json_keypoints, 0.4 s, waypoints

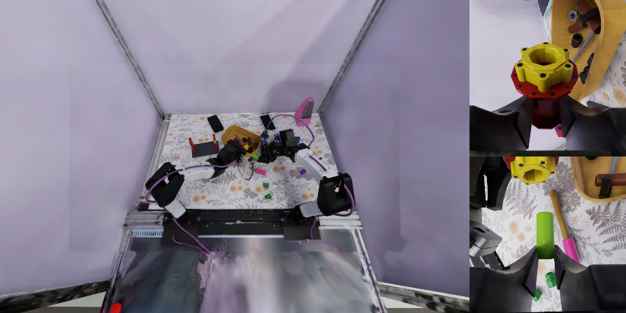R 287 -108 148, 26 76 -59, 71 -57 -42, 21. L 371 14 161, 75 -52 -40, -33 23 -91, 34. Camera -174 11 958, 51 2 -86, 1 -100 -2
{"right": {"points": [255.5, -199.7, 218.4, 272.5, -96.3, 156.3, 301.8, -119.9, 138.9]}, "left": {"points": [280.9, 76.9, 209.1, 362.2, 20.6, 135.9, 380.2, 8.3, 185.2]}}

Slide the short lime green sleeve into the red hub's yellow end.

{"right": {"points": [270.8, -181.6, 223.5, 295.5, -78.9, 165.8, 310.5, -89.1, 157.5]}, "left": {"points": [281.2, 77.1, 208.6, 367.9, 16.8, 150.8, 374.6, 12.2, 169.1]}}
